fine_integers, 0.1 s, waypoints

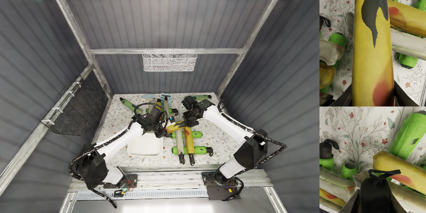R 315 -136 158, 22 6 -97, -92 -32 -23, 36. L 260 23 154, 18 -53 -83, -95 -32 0, 45. Camera -53 57 795, 63 -1 -77, -2 -100 -1
31468,-13586,15750,-24103,17108,-2085,3571,25959,2261,15448,22063,-15897,6741,4464

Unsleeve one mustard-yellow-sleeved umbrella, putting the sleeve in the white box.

31654,-14190,15750,-24092,17087,-1955,0,25763,2466,15448,22111,-15833,6662,0
